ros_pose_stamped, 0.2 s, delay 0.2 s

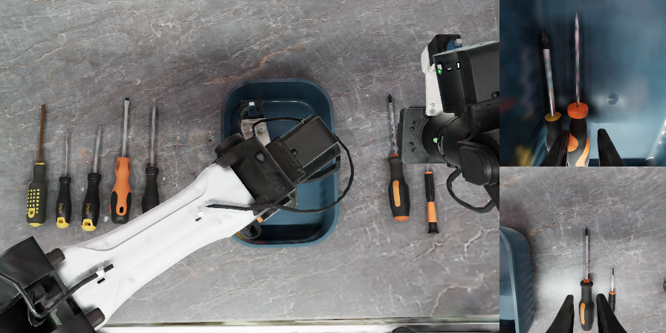R 313 -227 115, 32 5 -95, 1 -100 -5, 23. L 246 -13 32, 11 -1 -99, 6 -100 2, 30. Camera 159 -1 777, 16 0 -99, -1 -100 0
right_pose: {position: {x: 0.3133, y: -0.2266, z: 0.1152}, orientation: {x: -0.986, y: -0.003, z: -0.163, w: 0.027}}
right_gripper: {position: 0.0234}
left_pose: {position: {x: 0.2461, y: -0.0135, z: 0.0322}, orientation: {x: 0.998, y: 0.028, z: 0.054, w: 0.008}}
left_gripper: {position: 0.0297}

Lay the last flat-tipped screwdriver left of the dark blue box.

right_gripper: {position: 0.0236}
left_pose: {position: {x: 0.2500, y: -0.0138, z: 0.0158}, orientation: {x: 0.999, y: 0.027, z: 0.044, w: -0.007}}
left_gripper: {position: 0.0307}
